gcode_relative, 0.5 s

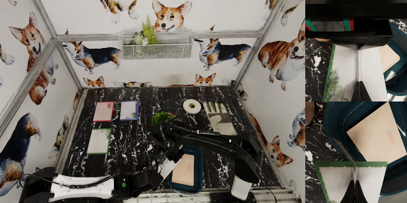R 176 -23 114, 0 -3 -100, -71 -70 2, 2. L 121 32 113, 55 -55 -62, -71 -71 1, 2. Camera -121 66 894, 64 -1 -77, -2 -100 -1

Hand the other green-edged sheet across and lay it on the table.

T1 G91 G1 X1.2 Y-2.2 Z8.8 A-0.1 B0.0 C0.1 S53.5
T2 G91 G1 X-0.2 Y0.4 Z0.4 A0.0 B0.0 C-0.1 S0.0
